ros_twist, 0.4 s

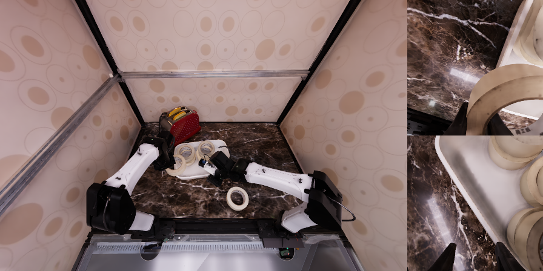R 228 26 114, 23 46 -86, 90 -44 1, 44. L 269 261 136, 8 5 -100, 39 -92 -1, 23. Camera -56 65 797, 64 -1 -77, -1 -100 0

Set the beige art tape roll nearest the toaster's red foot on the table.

right_twist: {linear: {x: 0.164, y: 0.167, z: 0.003}, angular: {x: 0.12, y: -0.05, z: 0.04}}
right_gripper: {position: 0.045}
left_twist: {linear: {x: -0.085, y: 0.225, z: -0.086}, angular: {x: 0.01, y: -0.01, z: 0.41}}
left_gripper: {position: 0.008}
